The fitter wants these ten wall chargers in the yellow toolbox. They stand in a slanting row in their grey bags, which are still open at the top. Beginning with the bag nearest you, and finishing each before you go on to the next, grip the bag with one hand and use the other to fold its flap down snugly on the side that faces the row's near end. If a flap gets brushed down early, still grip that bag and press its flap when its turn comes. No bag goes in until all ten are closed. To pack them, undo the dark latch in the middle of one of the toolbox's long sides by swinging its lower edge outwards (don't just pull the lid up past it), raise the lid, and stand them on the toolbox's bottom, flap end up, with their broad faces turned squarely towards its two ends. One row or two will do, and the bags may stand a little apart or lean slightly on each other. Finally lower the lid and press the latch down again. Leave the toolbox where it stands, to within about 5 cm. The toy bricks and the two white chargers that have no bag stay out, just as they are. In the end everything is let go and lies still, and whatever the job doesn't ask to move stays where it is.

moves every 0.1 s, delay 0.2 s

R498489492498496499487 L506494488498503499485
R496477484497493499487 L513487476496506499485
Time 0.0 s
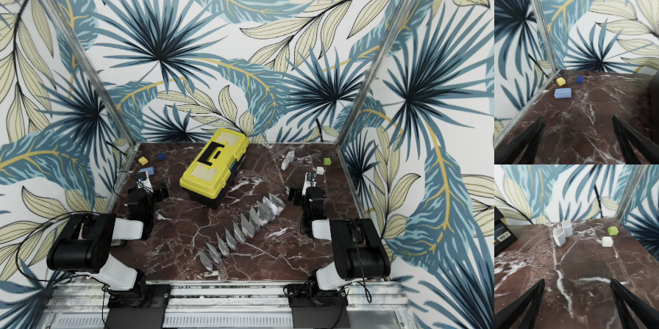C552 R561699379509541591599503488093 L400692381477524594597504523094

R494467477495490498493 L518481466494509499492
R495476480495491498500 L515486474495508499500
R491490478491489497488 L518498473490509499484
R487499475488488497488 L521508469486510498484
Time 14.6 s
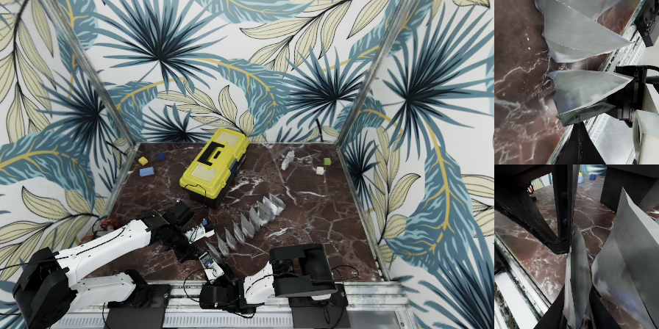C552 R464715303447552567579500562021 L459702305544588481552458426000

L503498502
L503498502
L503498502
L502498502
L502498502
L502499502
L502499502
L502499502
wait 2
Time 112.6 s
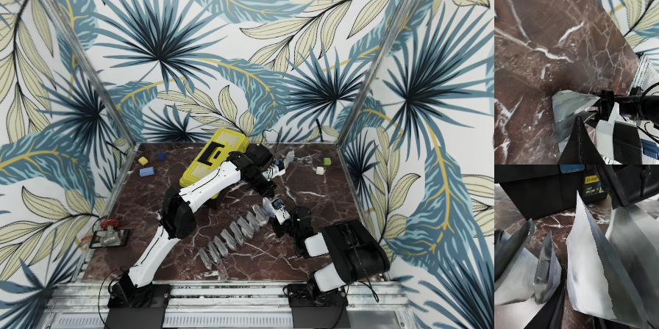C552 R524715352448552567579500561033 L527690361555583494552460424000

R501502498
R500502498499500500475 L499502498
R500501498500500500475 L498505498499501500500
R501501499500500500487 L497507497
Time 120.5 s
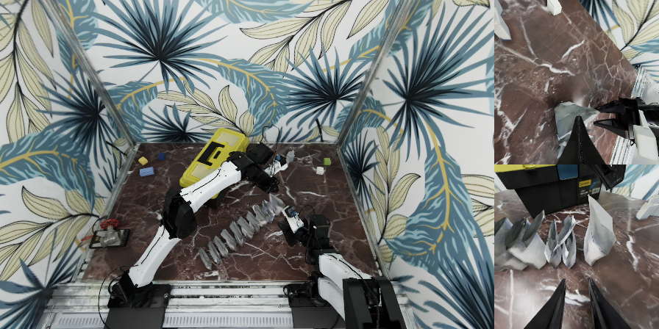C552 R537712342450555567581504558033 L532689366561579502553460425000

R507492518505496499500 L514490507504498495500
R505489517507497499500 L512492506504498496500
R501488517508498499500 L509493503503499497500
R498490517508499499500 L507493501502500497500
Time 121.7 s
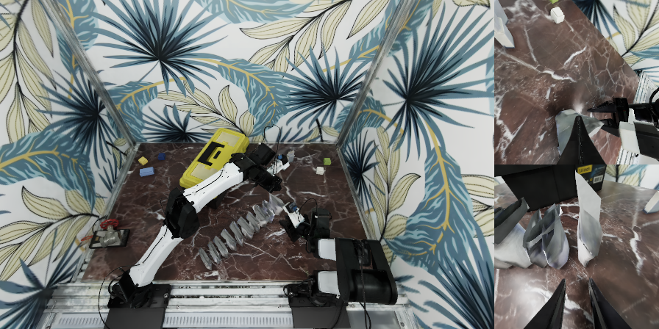C552 R537715347446555563578504563033 L535690369563577505553461425000

R503491512505502499500 L504493498
R503492512504502499500 L504493498
R502492510504502499500 L504493498
R502495507503502499500 L503495497
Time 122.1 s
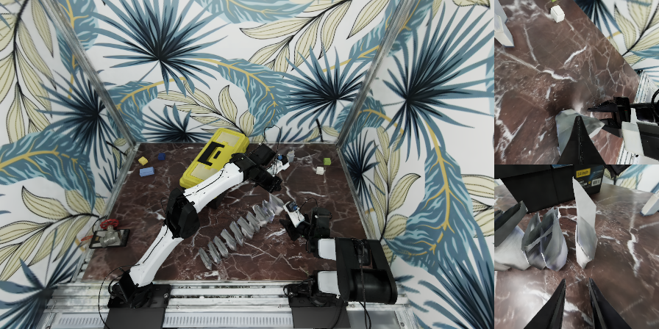C552 R537714349446554565578503562033 L535690369563577505553461425000

R501498503 L502498497
L501499497
L501499498
hold
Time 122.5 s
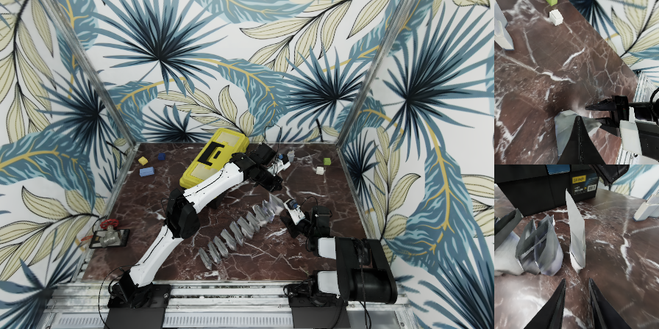C552 R538712351448553567579500561033 L536688369564577505552461424000

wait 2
R495503505 L499501500
R491505510 L498503499499500501500
R489505513 L498504499
R493502514 L498502500
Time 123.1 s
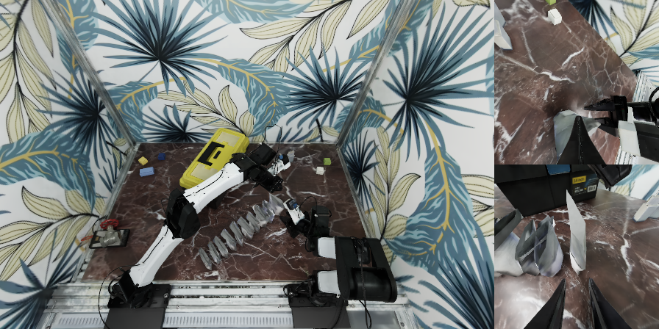C552 R537713351448553567579500561033 L536689368564577504552461424000

R495498514 L498503500
R496499512 L498503499
R496500511 L498501500500500501500
R496501510 L499498501
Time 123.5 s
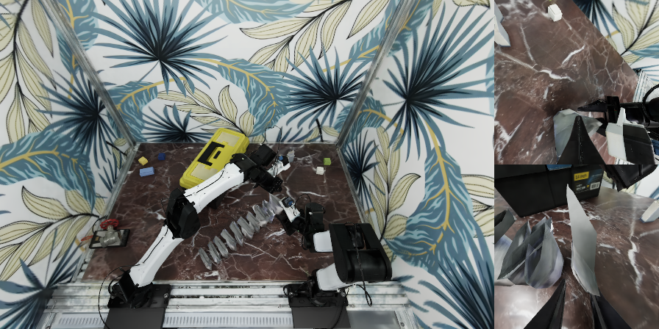C552 R534715354447553566579501562033 L535690368563578503553460425000

R496501510 L499496501501501500500
R496501508 L499497501
R498500506 L499497501
R500500503 L499497501
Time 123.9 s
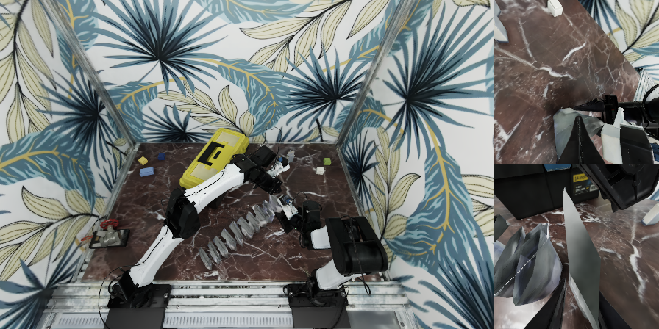C552 R532715357448553567579500562033 L535691367562578502553460425000

R501500502 L499497501
L499497501
L499497501
L499497501
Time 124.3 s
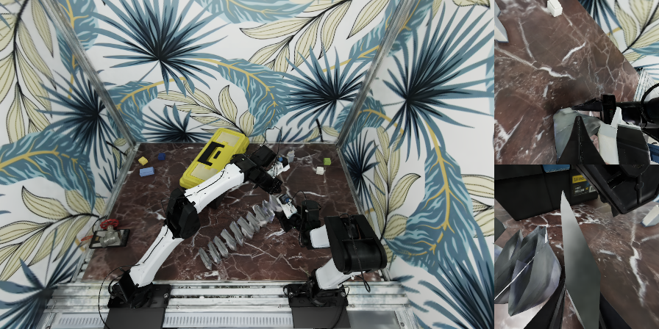C552 R532715358448553567579500561033 L535691367562578502553460425000

L500497502
L500497502
L500498502
L499502501
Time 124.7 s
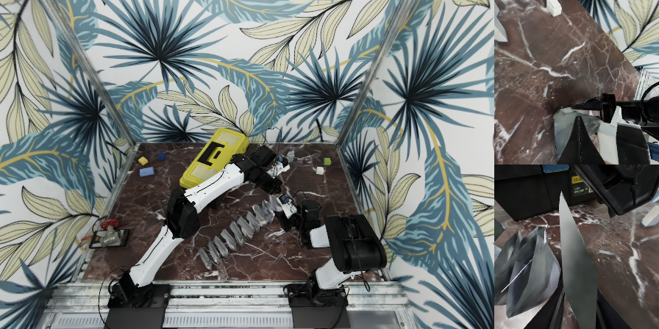C552 R532715358448553567579500561033 L535691367562578502552461424000

L499503501
L499503501
L499503501
R502500501499499500475 L499505501
R503500503499499500475 L500509501
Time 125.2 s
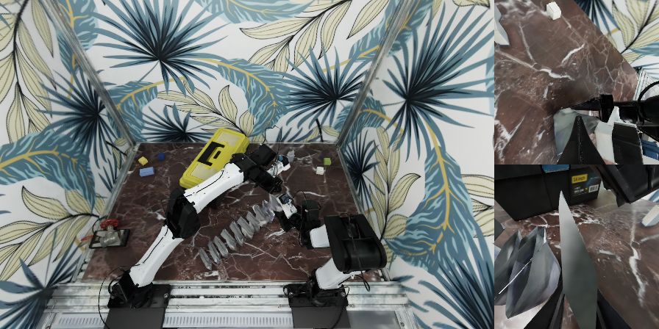C552 R532715358448553567579500561033 L535690367563578503552461424000

R504501502499499500487 L500510501
R502502499499499500488 L501507501
R501503497499498500488 L502502502
R500502497 L502500502
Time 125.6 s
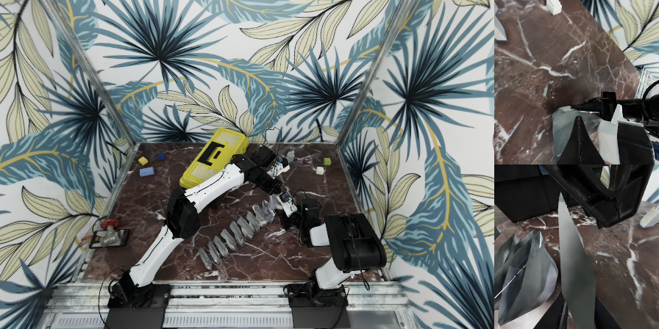C552 R532715360449553568580500560021 L534692367562579502552461424000

R500502497 L502500502
R500501497 L501500502
R500501497
R500501498
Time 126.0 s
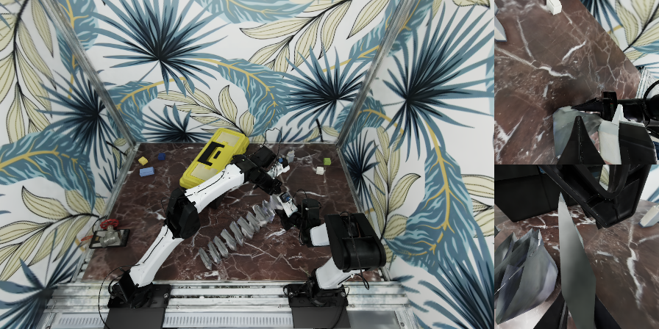C552 R533715360448553567579500561021 L535693367562578502552461424000

R500501498 L501497501
L501496501
L500497500
L500497500
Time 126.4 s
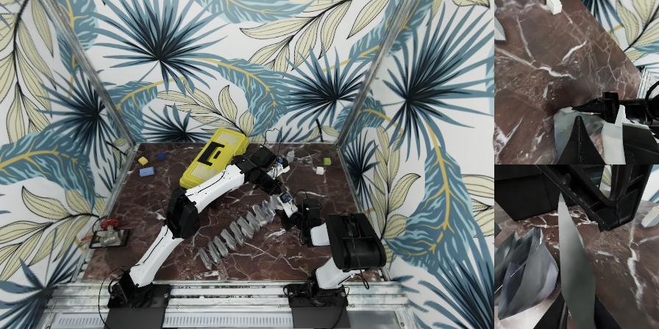C552 R533715359447553567579500562021 L535693367562578502552461424000

L500497500
L500497500
L498502498498501501500
L495506496497501503500
L491508492496502504500
L487511487496503505500
L483511484495503506500
L481505482495504506500
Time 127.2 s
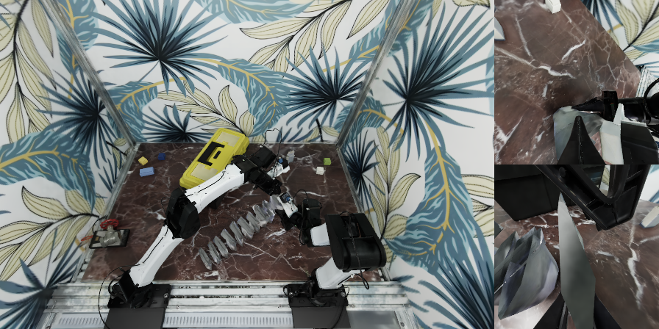C552 R533715359447553567578500562021 L534694366561579501552460424000

L483503485496503505500
L486501487497503504500
L487503489497503504500
L491499492498502502500
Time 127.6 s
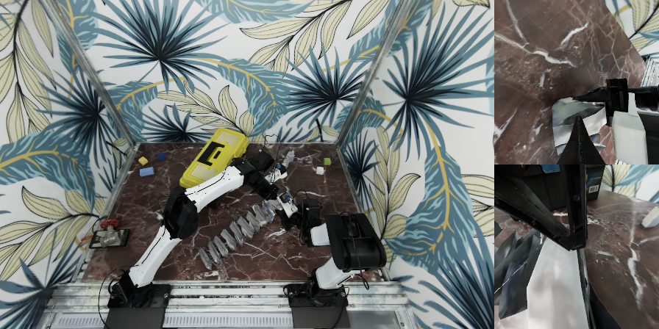C552 R533715359447553567578500562021 L530699362556582495552460424000

L492501494498501502500
L493504495498501502500
L496502498
L497501499
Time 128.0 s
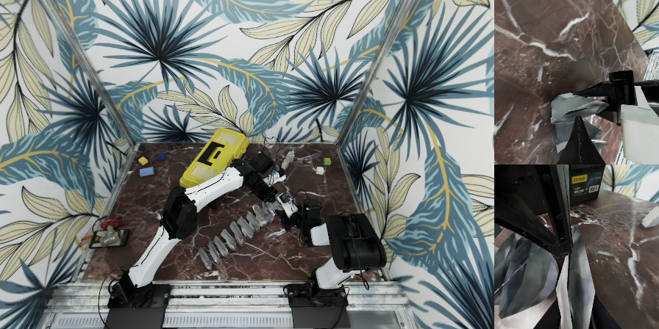C552 R533715359447553567578500562021 L529701361555583493551460424000

L499501501
L501501502
L501501502
L500504501
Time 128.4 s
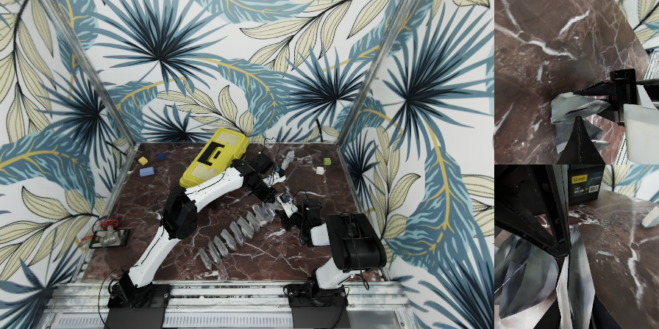C552 R533715359447553567578500562021 L529700361555583493551460424000

L497510499497500502500
L496512498497500503500
L496513498497500503500
L496512498497500503500
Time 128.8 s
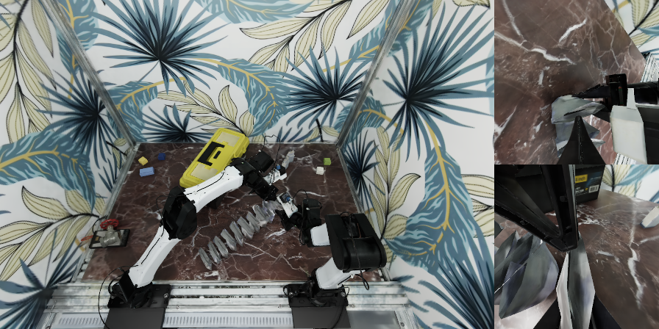C552 R533715359447553567578500562021 L530698362557582495550460423000

L497511498497500502500
L497508499
L498507499
L498507499
L498506499
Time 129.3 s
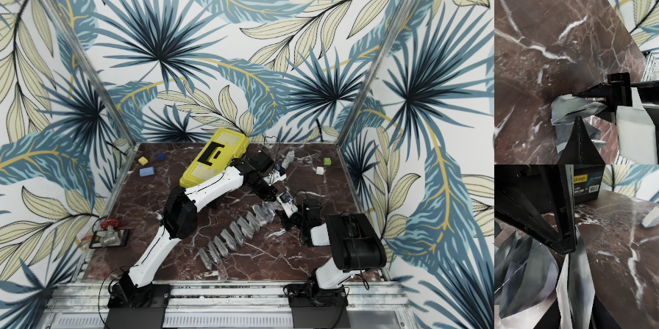C552 R533715359447553567578500562021 L530699362557582493550459424000

L498506499
L498506499
L498506499
L498506499
L498506499
L498506499
L498506499
L498505499
L498506499
L498505499
L499505499
L499505499
L499504499
L499504499
L499504500
L499504500
L499504500
L499504500
L499504500
L499504500
L498499499
L497495498
R500501500500500500514 L496488497501499500500
R500501500500500500513 L495482497
R500500500500500500510 L495474496502498499500
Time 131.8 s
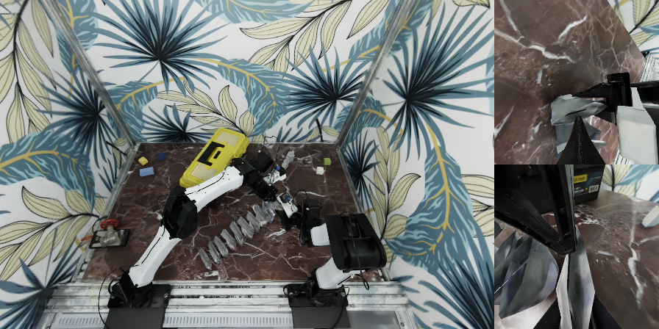C552 R533715359447553567578500562022 L530699362557582493550459424000

R499495506 L494465496503497498500
R503491501504500500500 L493454495504496497500
R507489495504501500500 L492443496505496495500
R511487489504500500500 L487431498511498495500
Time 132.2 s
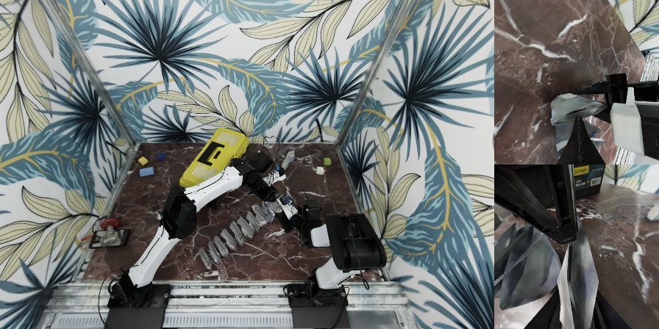C552 R533717357447555565578502562032 L528700361555583492551459424000

R508489491 L493425502513499491500
R503493495 L499428503513499490500
R503495490 L495425504517502491500
R507493487 L489427502519503493500
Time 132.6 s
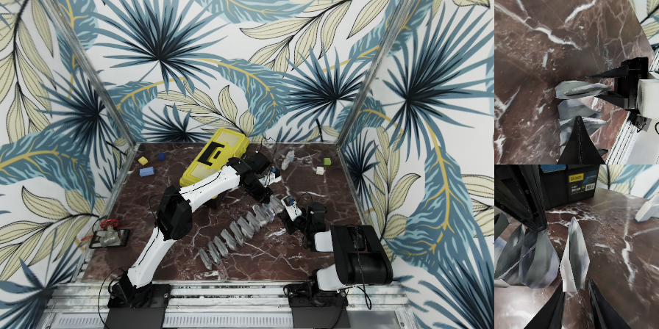C552 R536714355449553568580501560032 L523696359550586495555463425000

R510490485 L481419500522504495500
R505493489501497501500 L488422502520504492500
R499498491500496501500 L496430504517503490500
R500498490499496500500 L492433503517504492500
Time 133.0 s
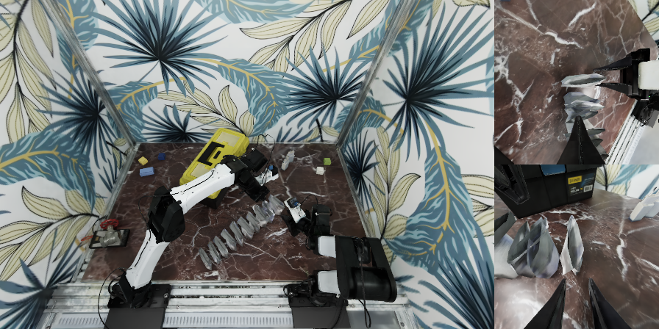C552 R539712352450553569581500559032 L518691358547588501555472421000

R503495488500497500500 L486433500518504495500
R515480497500498502500 L475418498524505496500
R512483499500497502500 L482419499522505494500
R505488501499496502500 L490427500519503491500
